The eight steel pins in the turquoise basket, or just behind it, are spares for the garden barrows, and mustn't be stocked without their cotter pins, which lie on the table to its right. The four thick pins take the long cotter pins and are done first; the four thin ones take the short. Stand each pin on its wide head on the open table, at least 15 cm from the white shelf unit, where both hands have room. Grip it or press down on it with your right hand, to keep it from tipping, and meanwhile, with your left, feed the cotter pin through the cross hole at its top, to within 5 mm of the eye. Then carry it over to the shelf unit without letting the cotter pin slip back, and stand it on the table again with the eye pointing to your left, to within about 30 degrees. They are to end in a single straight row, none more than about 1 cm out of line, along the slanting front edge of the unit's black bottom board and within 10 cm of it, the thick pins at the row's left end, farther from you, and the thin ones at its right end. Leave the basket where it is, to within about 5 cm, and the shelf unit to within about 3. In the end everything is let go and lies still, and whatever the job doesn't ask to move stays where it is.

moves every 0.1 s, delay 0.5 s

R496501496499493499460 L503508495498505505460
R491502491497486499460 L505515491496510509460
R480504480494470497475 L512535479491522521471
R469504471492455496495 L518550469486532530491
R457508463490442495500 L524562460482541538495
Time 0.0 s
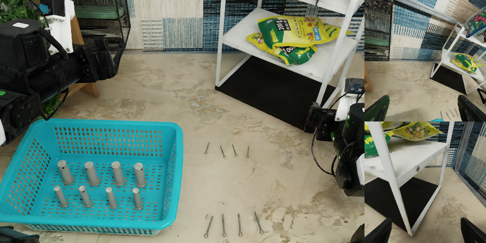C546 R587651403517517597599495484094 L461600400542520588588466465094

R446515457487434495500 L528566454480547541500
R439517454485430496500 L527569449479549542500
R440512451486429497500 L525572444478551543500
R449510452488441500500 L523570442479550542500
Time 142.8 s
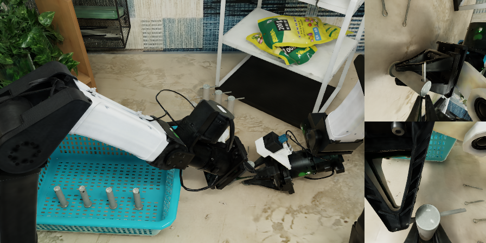C546 R534675374405530500498495600019 L536662370574565518564424515007

L499501502
L499501502
L499501502
hold
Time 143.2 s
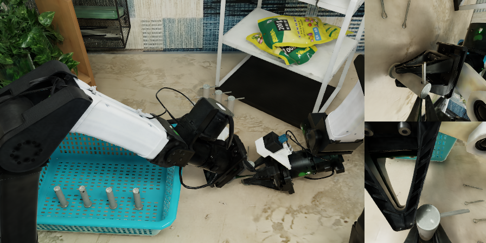C546 R534675374405530500498495600019 L536662370574565516564424514007

hold
hold
R501499499 L499501501500499501522
R501497499 L499501501500499501522
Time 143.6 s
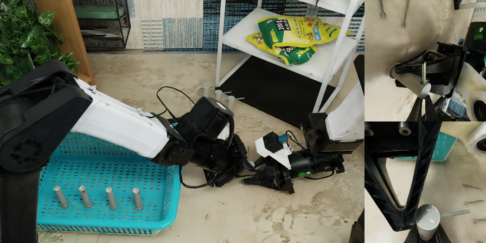C546 R534675374405530500498495600019 L536662370574566516565425513007

R500495499 L499501500500499500517
R500494499 L500500497
R501494499 L500500495
R501494499 L500500496
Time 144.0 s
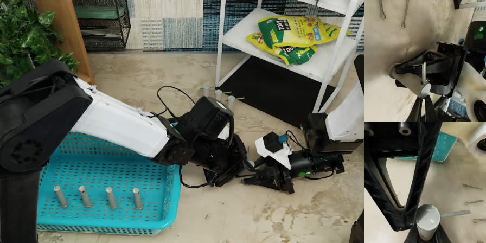C546 R534675374405530500498495600019 L536662370573566515565425513009

R500494500 L496497494
R500494500 L494494492
R500494500 L488488486500502501500
R500494500 L485480480502503501500
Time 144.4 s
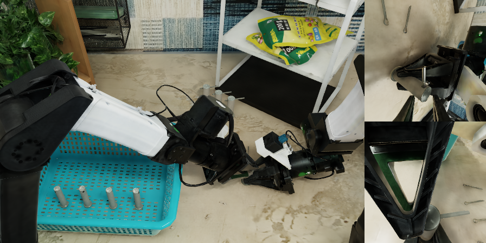C546 R534675374405530500498495600019 L536662371573566517565425513027

R500488500 L476465477510512506513
R499482501 L469457476517521512513
R498473506500504502490 L460451479525531519507
R497463512501508505490 L452450482531539525500
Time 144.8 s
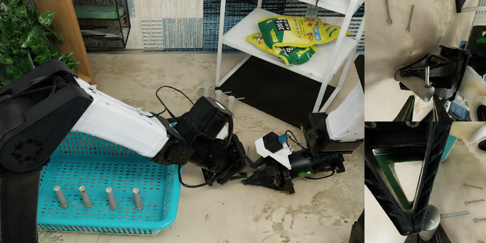C546 R534675374405531500498495600019 L535663371572567517566426514027

R496459524502518507490 L443458484533545527500
R495460534503526508490 L433470484533548529500
R495464545503534509490 L422490479529552530500
R494462555505537509490 L418502476527555530500
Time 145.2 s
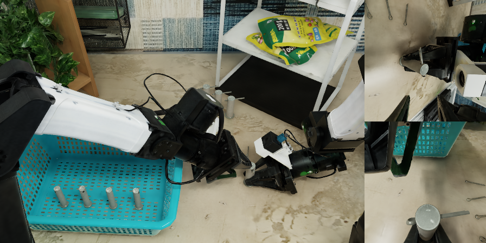C546 R535674373407538500499497600019 L527651365570570515571430495040

R493457562508539509490 L421515475524559527500
R494452565511540509490 L426523474521563523500
R495449564513541509490 L433539472516565520500
R497448563514542508490 L439548471513566518500
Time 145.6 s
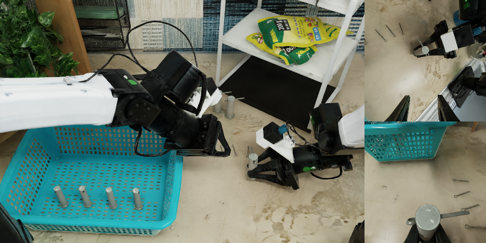C546 R537669375410541516518500598019 L515638364561578515572453450040

R499450561514542508490 L454539474509556512500
R501450561514543508490 L468527478507546507500
R502454565516543508490 L485511485504531502500
R501458567517544508490 L494504488502519499500
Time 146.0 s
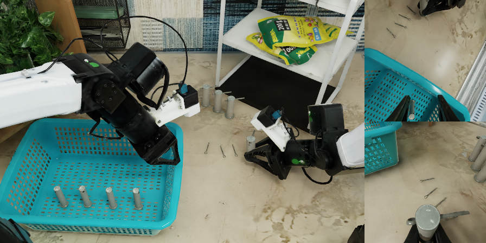C546 R537667387424545548554501584019 L492642362545589510544487411040

R502469563516543508490 L498501490500511498500
R503474558516542508490 L498501489498506499500
R502470549516534509490 L498500490497504499500
R500466542517527511490 L499500490497502499500
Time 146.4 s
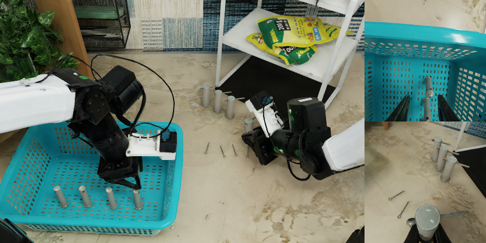C546 R538664399456547576585494552019 L476655357533594499494501400040

R498464530516517511490 L499500490497501499500
R495468522514510511490 L499500491497500499500
R491471516512504510490 L499498494
R487472515511501510490 L500498497
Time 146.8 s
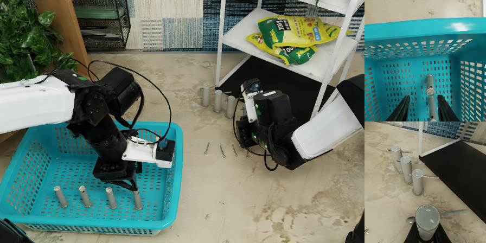C546 R539667410487547587597487521019 L476655357533594499486504401040

R485473515511499510490
R484473515511498510490
R485474514511498509490
R488478511510498508490
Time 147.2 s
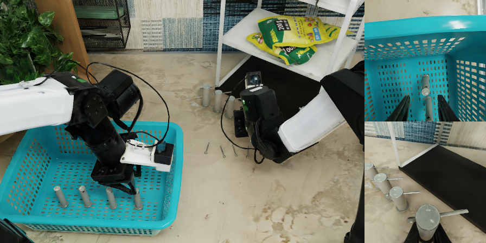C546 R542665415505542590599486501019 L475656355534594497485502401040

R490482508508498507490
R493486506506498505490
R495494504504499503490
R497500503503499502490
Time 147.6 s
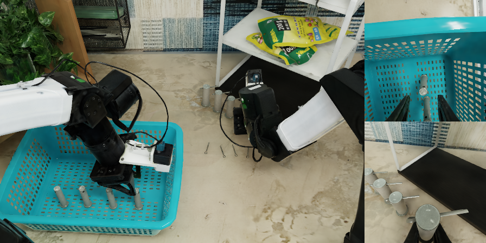C546 R541663417506540591599488499019 L475655354534594496485501401040

R499512503
R500520502
R501526502
R502527502
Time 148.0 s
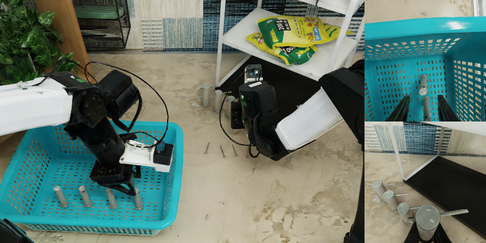C546 R539659419502534594600493500019 L475655354534594496485501401040

R503524502
R504521502
R504515502
R505511502
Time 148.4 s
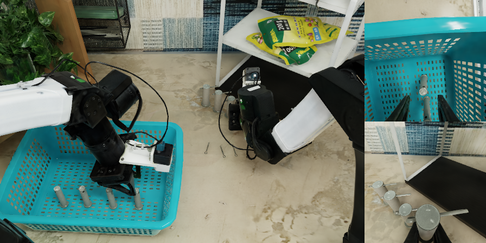C546 R538664420501533594600494501019 L475655354534594496485501401040

R505506501
R506504501
R506502501
R506503500
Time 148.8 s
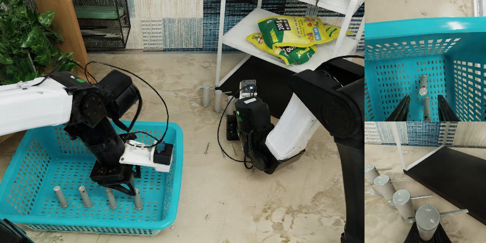C546 R537673420501534594600494501019 L475655354534594496485501401040

R506503500
R506504499
R507504499
R507504499
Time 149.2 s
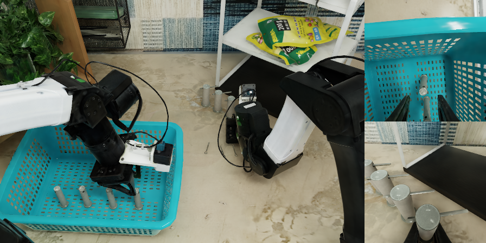C546 R537675421500532595600495501019 L475655354534594496485501401040

R506504499
R504504498
R504504498
R503503498
R503503498
R502502499
R501502499
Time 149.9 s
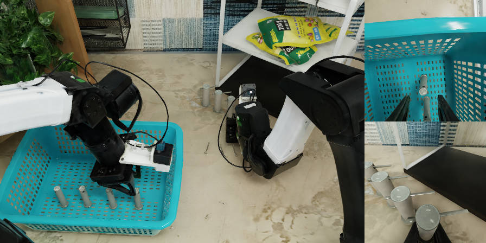C546 R537674421500532595600495501019 L475655354534594496485501401040

R500502499
R500502499
R500502499
hold
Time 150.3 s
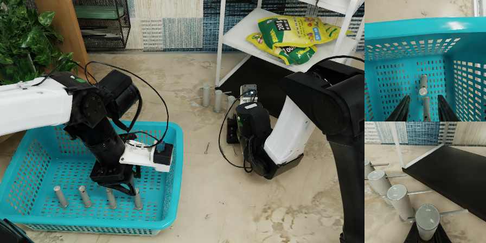C546 R538675421501532595600495501019 L475655354534594496485501401040

hold
R500502499
R500502499
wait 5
R501501499499500500519 L500502501500504500500
R501501499499500500519 L500505501500507500500
R501501499499500500517 L500512501500512500500
R500500500 L499519500499516500500
L500525499499514500494
R500499500 L500527497498512499494
R500496494 L500527494498508499500
R500494489 L500525494497505499500
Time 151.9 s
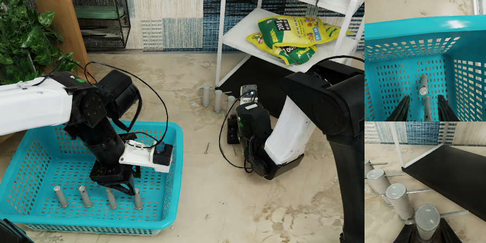C546 R538675421501533595600495501037 L475656354534594495481502402040

R501487479 L501520494497503499500
R501478474 L501516494497502499500
R504467469502493501512 L500512493497502499500
R509463467502486501512 L499511492496502499500
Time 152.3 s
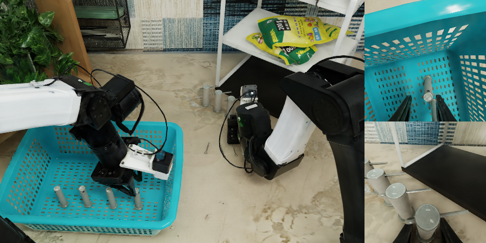C546 R538675421501533594600495501037 L475661356532594494472503404035

R520458466500473501507 L499510491495502500500
R526455466499461500500 L499509491495502500500
R530460463498451499500 L498509490495502500500
R524471455497442497500 L498508490495502500500
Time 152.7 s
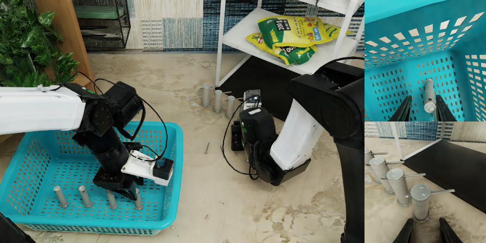C546 R540674413500535594600493502040 L475665356533594494470504405035

R516496443493436496500 L498508491495501500500
R512514433490432496500 L499505494497501500500
R504512439492440500500 L500502496498501500466
R496503445496449505500 L500500498499500500466
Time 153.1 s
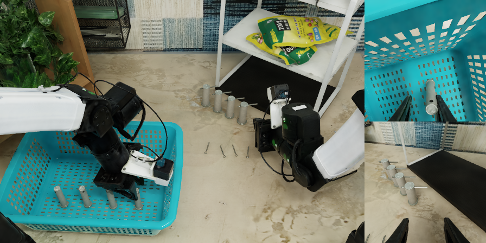C546 R555656404479532592597495524049 L475665356533594494470505405035

R484500454497463508500 L500500499500500500486
R480498464498476509500 L500500499500500500489
R482494475499486508500 L500498499500500500488
R487492486500492507500 L500497500500500500488
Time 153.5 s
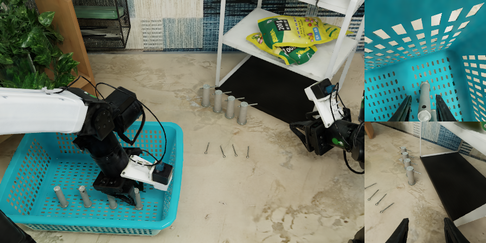C546 R570655395445542572576490564049 L475667354533594490468501405015

R491492492500495506500 L502485500500497501490
R493492495499496505500 L504473501499494502490
R495493497499498504500 L513452506499481505490
R497495499499499503500 L523434511500470508490
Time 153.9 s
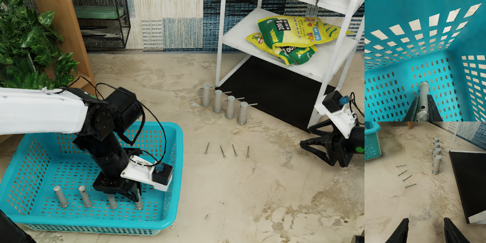C546 R568657387427543553556493582049 L475667354533594490468501405013

R498498499 L529424513500458512490
L526423512497449515490
L523435510495442518490
L521448510493439519490
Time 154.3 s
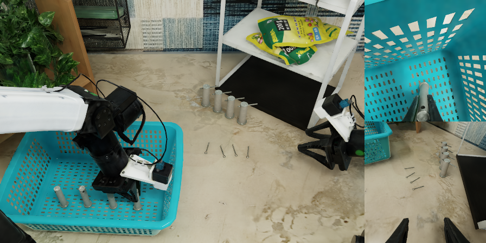C546 R566656385423540550552495585049 L475665354532594488471498404013

L525478511495437516490
L529500514500437512490
L536524517505436507490
L545536523510436503490
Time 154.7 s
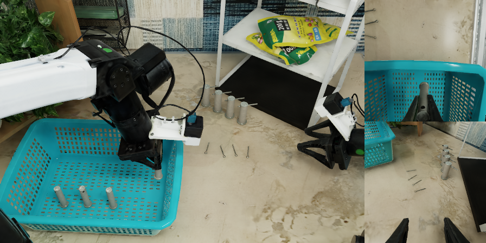C546 R566655384422538549552496585049 L489640358530596500503499400013

L555539530515436499490
L562536536519436495490
L564532538522437493490
L562530537522439493490
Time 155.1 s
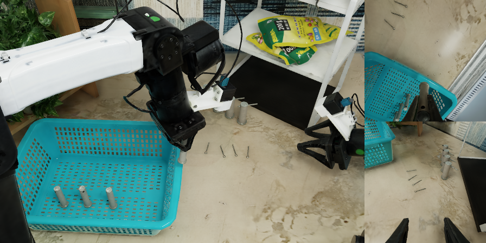C546 R566655384422538549552497585049 L503636361512599506560497420013

L548520532520449494490
L533512526517459496490
L510500517513473499490
L499492512510483501490
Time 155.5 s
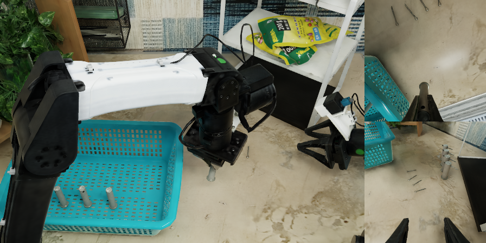C546 R566655384422538549552497585049 L520654366501598517593505464013

L493489508508491502490
L495490507508495502490
L497493507508497502490
L497496507507497502490
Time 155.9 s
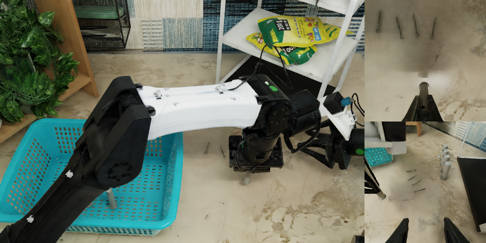C546 R566655385422538549552497585049 L535663372498596527600502502013

L498503506506498502490
L498509505506499502490
L498512505505499502490
L499512505505499501490
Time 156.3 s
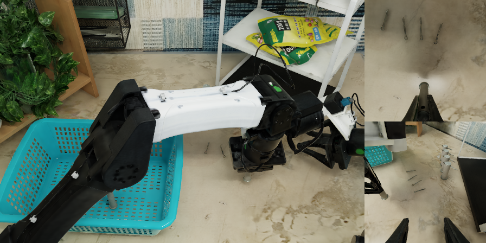C546 R566655385422538549552497585049 L534662373495596529599501512013

L502508506506499500490
L502509506506500500490
L502506506506500500490
L502504506505500500490
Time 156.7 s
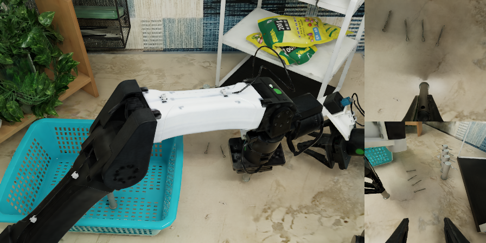C546 R566655385422538549552497585049 L533665373493595530599503513013

L501501506505500500490
L500501505505500501490
L500501505504500501490
L500501505504500501490
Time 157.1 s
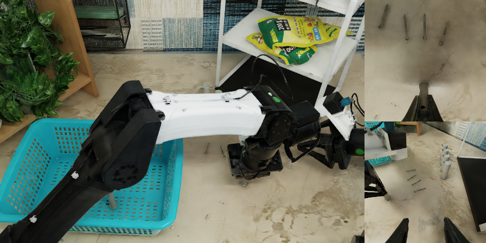C546 R566655385422538549552497585049 L533668373494595530599502513013

L499501505504500501490
L499501504504500501490
L498501503503500501490
L498501502
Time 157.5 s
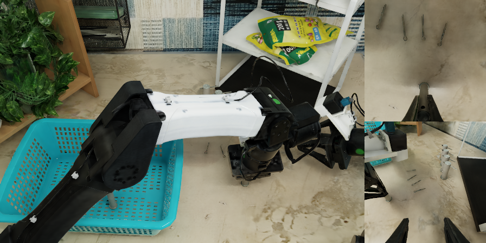C546 R566655385422538549552496585049 L534668373494595531599502513013

L498501501
L498501501
L498501501
L498501501
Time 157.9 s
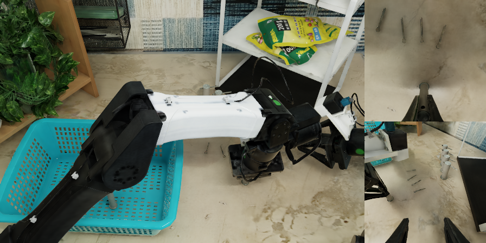C546 R566655385422538549552496585049 L534668374494594534599501513013

L498498501499499501526
L498496501499499501526
L498492501499499501521
L498489501
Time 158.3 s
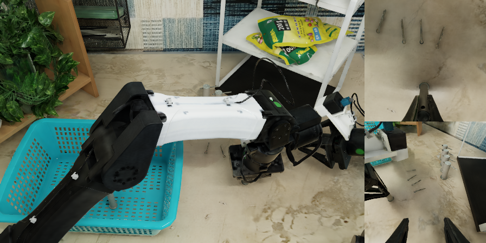C546 R566655385422538549552496585049 L534668374494594535599501513013

L499485501
L499483502
L498473503
L497465504498499500500
L488462515495498496484
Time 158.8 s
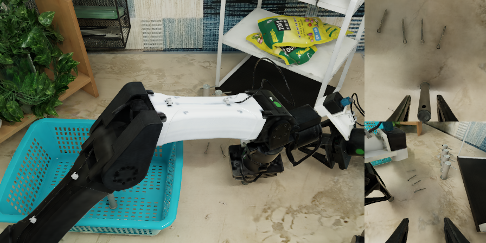C546 R566655385422538549552496585049 L534668374494594534599502513038

L478466525492498494484
L467487535486497494491
L465494540483497490500
R492502495500496500494 L476514527479498493500
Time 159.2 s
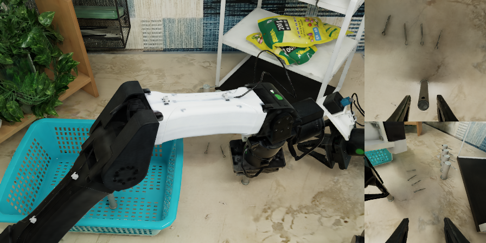C546 R566655385422538549552496585049 L535661375495594535599500513038

R484504490501493501494 L489531513475500495500
R466510478501485503500 L503537499478503497500
R452514469501479504500 L506544488480504500500
R450522469502474505500 L501531483485504501500
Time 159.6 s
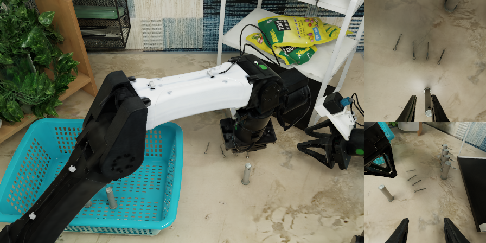C546 R566655385422538549552496585049 L528659385496596528598499519023

R456529474503473506500 L502513489491502499500
R473531485503479506500 L504498495496502497500
R485525492505484506500 L503496497497501498500
R494510502507491505500 L502496498497501498500
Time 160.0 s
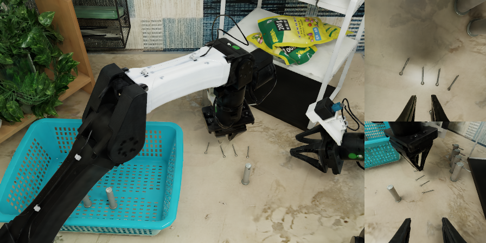C546 R559658381418539541544498590044 L523668395498599511597499524023

R497500506507495505500 L502496498497501498500
R497495504505498504500 L502496498497501498500
R497495502502499504500 L502496498497501498500
R498496502501499504500 L502497498
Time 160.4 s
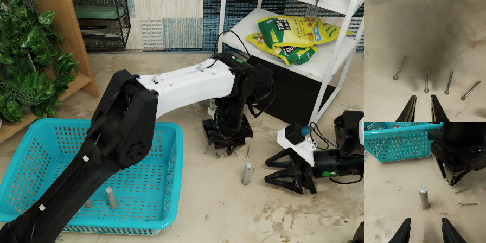C546 R545670371408536516518502598044 L523675392496600503597503522023

R498496501500499504500 L500500497
R498497501500499503500 L499502497
L498503498
L498503499
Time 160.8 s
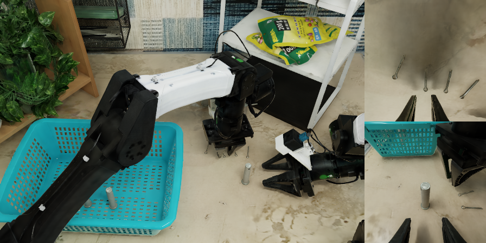C546 R544671373407535515514496599044 L523674392498600502598502521023

hold
hold
hold
hold
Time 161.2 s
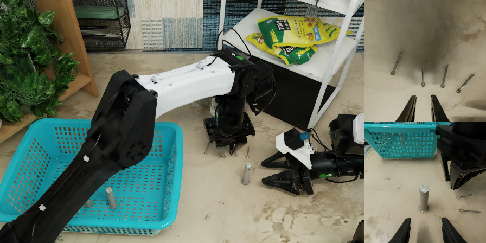C546 R544670373406532515513494599044 L524673391499600500598501521023

hold
L500502501
L500505502
L500505502
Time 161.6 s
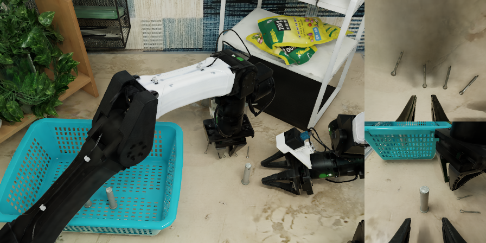C546 R544670373406531514513495599044 L523674391498600499598502521023

L501505503
L501506503
L502506503
L501508502
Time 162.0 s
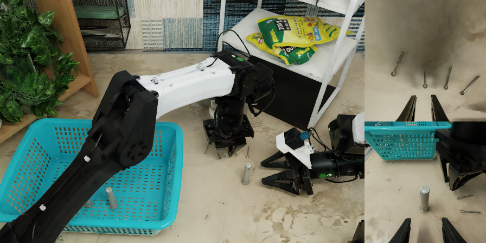C546 R544670373406531514513495599044 L523675390498600499598503521023

L501508502
L501508501
L502504502
L502502502
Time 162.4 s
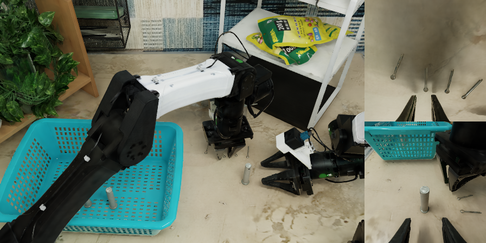C546 R544670373406531514513496599044 L523676391498600499598503521023

L502502502
L502502502
L502502502
L502502502
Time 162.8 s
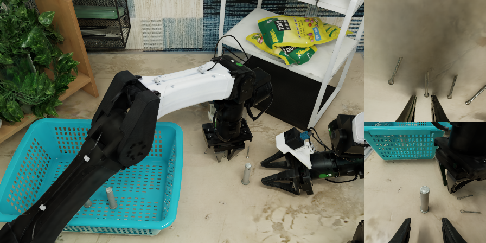C546 R544670373406531514513496599044 L523678391497600499598503521023

L502502502
L502502502
L502502502
L502502502
L502501502501499499478
L502500502501499499478
L499500499501499501493
L498499498
L497499499
L496499500
L497495500
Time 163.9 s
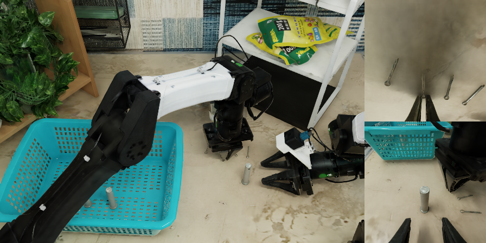C546 R544670373406531514513496599044 L524678391499600500598501521007

L497491499
L497484499
L497477500
L497473500
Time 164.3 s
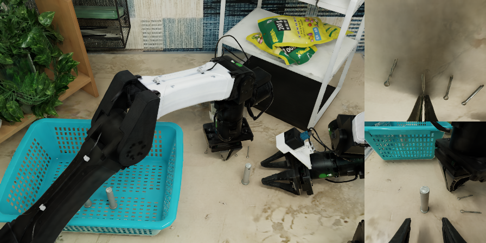C546 R544670373406531514513496599044 L524678391499600500598501521005

L497475500
L494485498
L493491496499499503496
L497489492500499498496
L501485487501500494496
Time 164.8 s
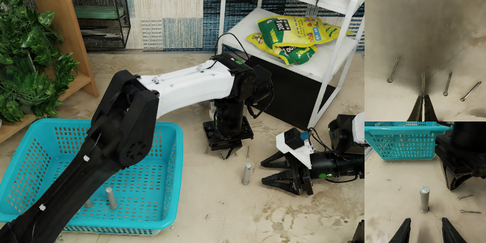C546 R544670373406531514513496599044 L524675392499600500598500521005

R498501500 L510471472505500482496
R496503501500499500500 L526449466510500469496
R490506501500496500500 L541433458514500457496
R486509501499495500500 L556426460517500449496
